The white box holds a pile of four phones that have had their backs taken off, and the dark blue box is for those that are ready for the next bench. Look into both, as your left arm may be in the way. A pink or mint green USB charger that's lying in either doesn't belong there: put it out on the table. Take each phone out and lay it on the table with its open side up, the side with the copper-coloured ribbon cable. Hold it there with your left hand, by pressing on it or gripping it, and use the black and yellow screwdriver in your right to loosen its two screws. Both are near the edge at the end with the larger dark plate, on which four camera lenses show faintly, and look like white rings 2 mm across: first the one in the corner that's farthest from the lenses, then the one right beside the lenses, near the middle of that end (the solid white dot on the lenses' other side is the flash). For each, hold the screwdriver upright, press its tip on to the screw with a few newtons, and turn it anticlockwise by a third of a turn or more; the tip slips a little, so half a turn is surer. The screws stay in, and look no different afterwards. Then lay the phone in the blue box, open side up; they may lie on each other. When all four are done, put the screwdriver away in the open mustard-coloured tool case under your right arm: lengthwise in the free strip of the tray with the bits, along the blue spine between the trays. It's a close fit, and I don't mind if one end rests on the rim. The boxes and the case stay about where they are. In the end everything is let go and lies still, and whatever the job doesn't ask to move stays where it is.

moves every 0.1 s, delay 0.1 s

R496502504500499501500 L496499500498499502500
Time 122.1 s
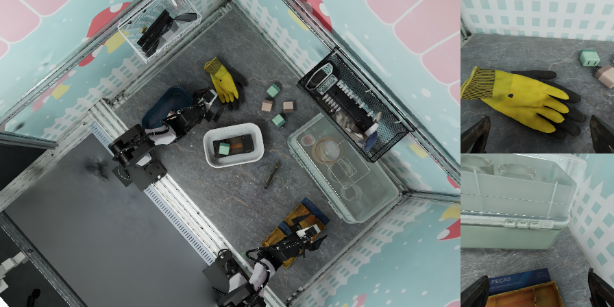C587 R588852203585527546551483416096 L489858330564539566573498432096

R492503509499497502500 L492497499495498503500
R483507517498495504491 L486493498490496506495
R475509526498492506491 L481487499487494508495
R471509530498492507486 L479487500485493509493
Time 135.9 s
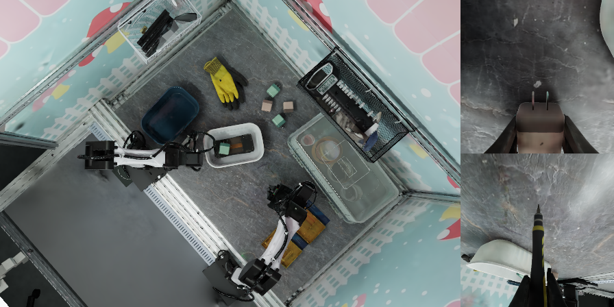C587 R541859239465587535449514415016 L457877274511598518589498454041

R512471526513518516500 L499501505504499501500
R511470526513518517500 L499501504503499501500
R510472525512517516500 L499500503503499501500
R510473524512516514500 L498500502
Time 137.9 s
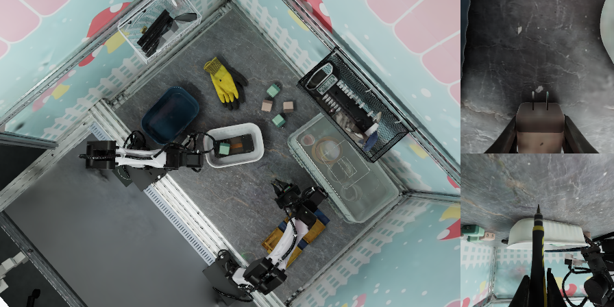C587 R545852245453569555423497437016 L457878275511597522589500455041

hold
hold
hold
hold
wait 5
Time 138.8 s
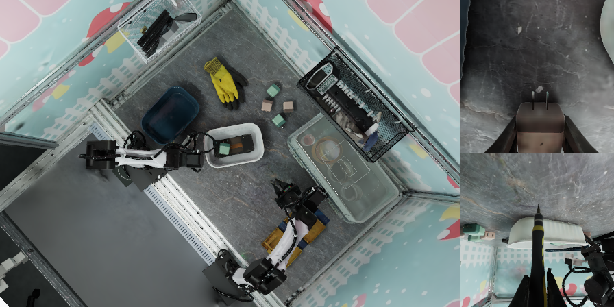C587 R545852245453569555423497437016 L457878275511597522589500455041

hold
L500500500499500500516
L500500500499500500516
L501500499499500500510
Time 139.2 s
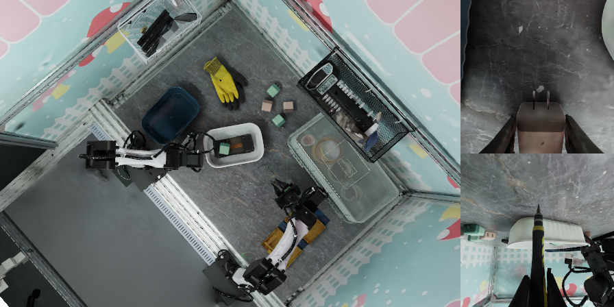C587 R545852245453569555423497437016 L456878275510597522589501455051

L502500499
L503500499
L503500499
R500506500 L503491499
R500511500 L503483499
R500518500 L503468500
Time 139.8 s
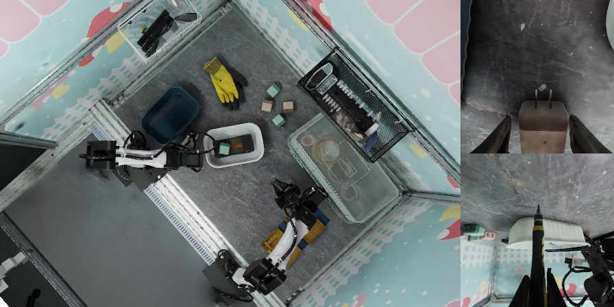C587 R545852245453569555423497437016 L456877275509597522589502455056

R499525500 L504456500
R499522500 L502464500
R500522501 L500466500
R501523501 L500466501
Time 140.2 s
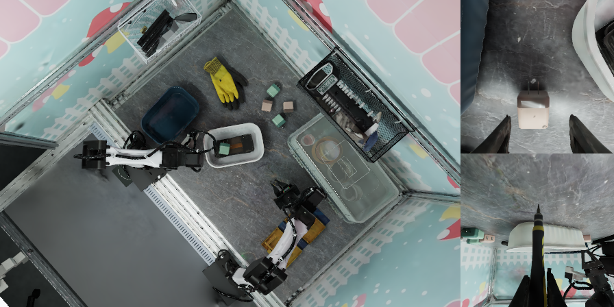C587 R545855245453569555423498437016 L458867275512597521589499455056

R501526499 L512464502500498501500
R501529498 L521468503500495501500
R502529496 L529481504500492502505
R503529495 L536489505500490501505
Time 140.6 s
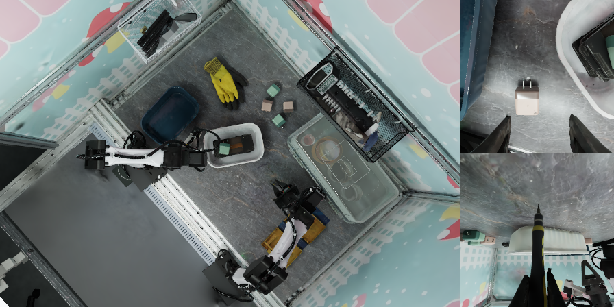C587 R545858245454569556422499437016 L463857275511597522590500456057

R503525496 L534493505500491500500
R503521495 L538494506500490498505
R503518494 L542494506501489496500
R503518492 L548494507501488496500
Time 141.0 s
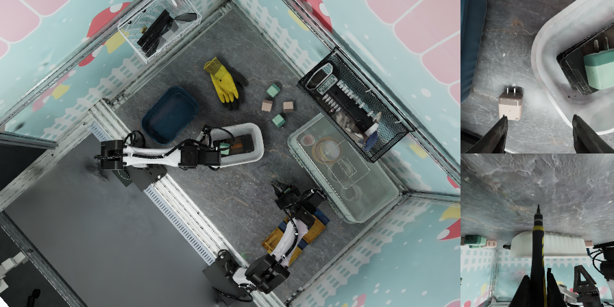C587 R547861244454568557422500437016 L474856276505597522593504463063

R502518493 L537495506501491496500
R502518491497499502500 L537494507501490496500
R502518489497499502500 L539494508501490497500
R501518489496499503500 L535495507501491497500
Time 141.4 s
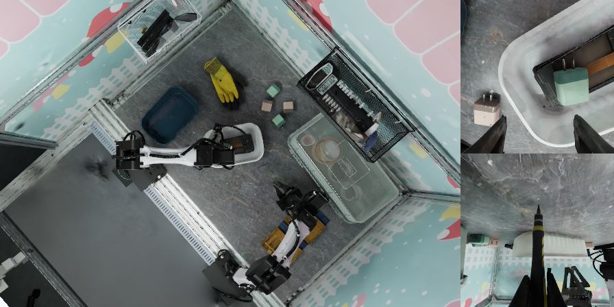C587 R549861242455568558422502437016 L486856277505597522596502471064

R502518488496499503500 L528497506501492498500
R502518486496499503500 L520497506501493499500
R503518485496499503500 L516495505501494499500
R504517484495499503500 L509496505501495499500
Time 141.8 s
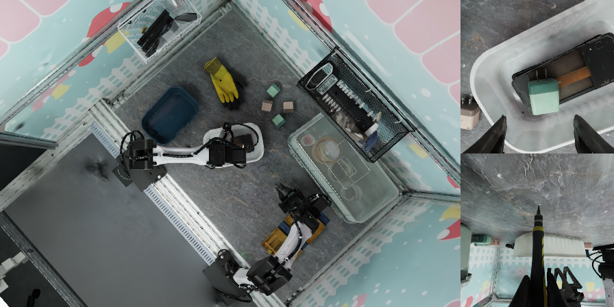C587 R551861240455568558422503437016 L495856278505597522597501477064

R504517484495499503500 L501497504501497500500
R504517485495499504500 L500497504502497500500
R504517485495499504500 L501497504
R505516485496499503500 L501497504
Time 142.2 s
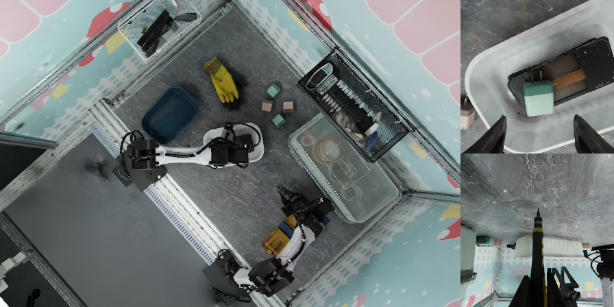C587 R554861236455568558422502437016 L496855278504597522598501478064

R502516488496499503500 L502497504
R502515489493499501500 L502498504
R501515490491499499500 L501499503
R502515490489499498500 L500500502
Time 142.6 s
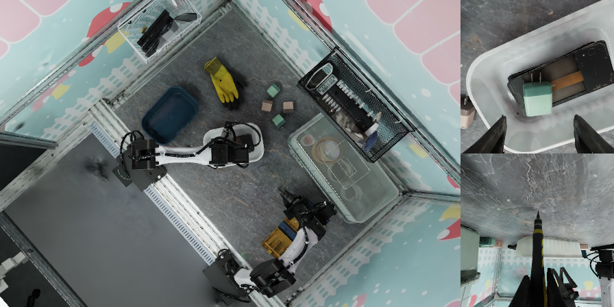C587 R556861234455568558422502437016 L497855279504597523598500480064

R503515489488499497500
R504515487489499497500
R504515487491499499500
R503514488493500500500
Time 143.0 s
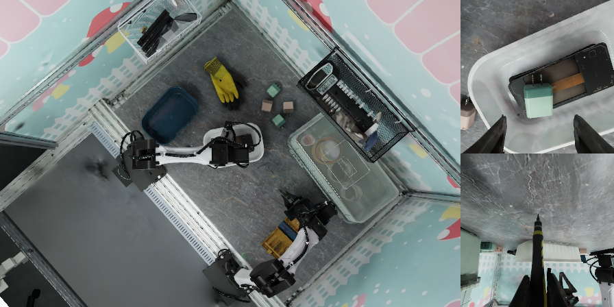C587 R557861232457572554422501437016 L496855280504597524598501480064

R502514490493500500500
R500514492494500501500
R499514494494499501500
R499514494494499501500
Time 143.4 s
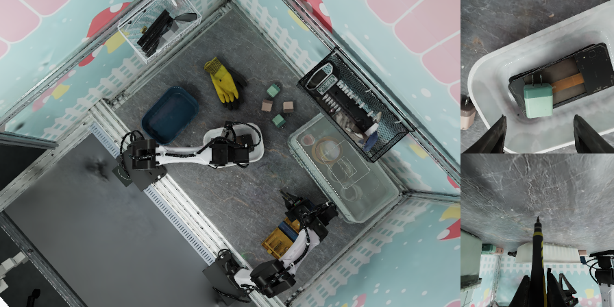C587 R558862231458573554422501437016 L496855280504597524598501480064

R499514494494500501500
R499513494495500501500
R498512495495500501500
R498512495495500501500
R498512495496500501500
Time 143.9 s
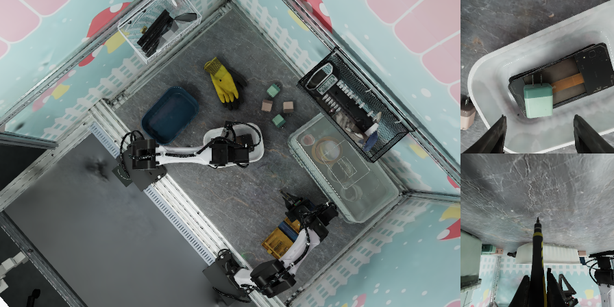C587 R558862231458574553422501437016 L496855280504597524598501480064

R498512495496500501500
R498511496496500501500
R498511496496500501500
R497510497496499500500
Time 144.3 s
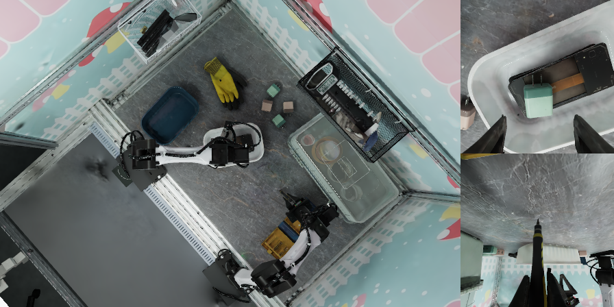C587 R558862230458574553422500438016 L496855280504597524598501480064

R497510497496499500500
R497510497496499500500
R497510497496499500500
R497510497497499500500
R497510497497499500500
R497510497497499500500
R497510497497499500500
R497510497497499500500
R499513494497499500500 L500504501499497500500
R501515492497499500500 L500507501499494500500
R503517489497499500500 L500516502499492500500
R505518487497499500500 L500522502500490499500
R502516489497499500500 L499520502500492499500
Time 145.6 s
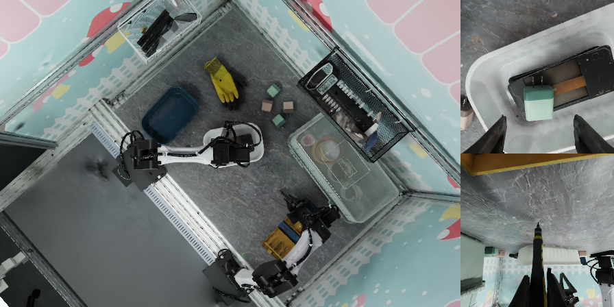C587 R560863228458574553421499438016 L497857280503597524599501484064

R501514491497498499500 L497522501500494500500
R499512493497498499500 L499520501500496499500
R498511494498498499500 L498521501
R498509495 L498519501
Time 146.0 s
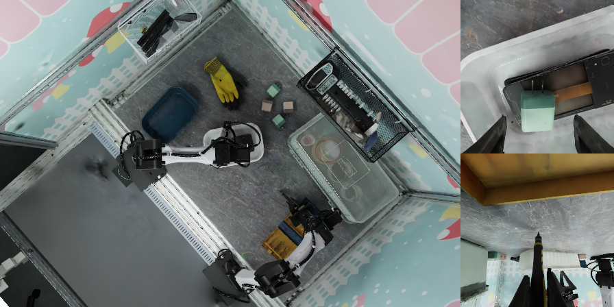C587 R562865225459575552421499439016 L497862280502597524599501489064

R497507497 L498515501
R496505498 L499513501
R496504498 L498513501
R496502499 L497515501
